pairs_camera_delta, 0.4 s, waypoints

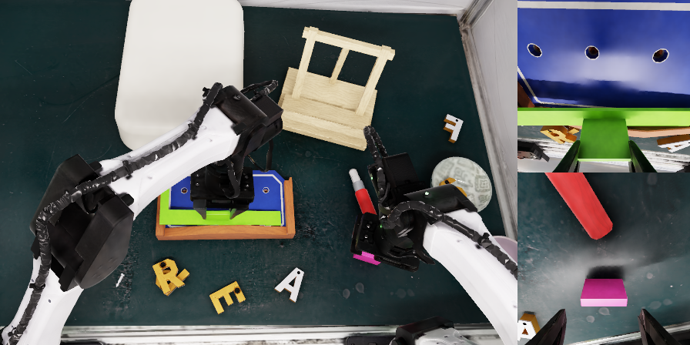R 206 140 824, -7 38 92, 95 30 -5, 67. L -71 69 816, -14 62 77, 99 3 16, 43. Camera 860, 7 -38 -92

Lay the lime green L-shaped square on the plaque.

R: position x=+0 y=+0 z=+0 grip=+1 | L: position x=+9 y=+2 z=+5 rotation rx=+0.8 ry=+0.7 rz=+0.4 grip=-43
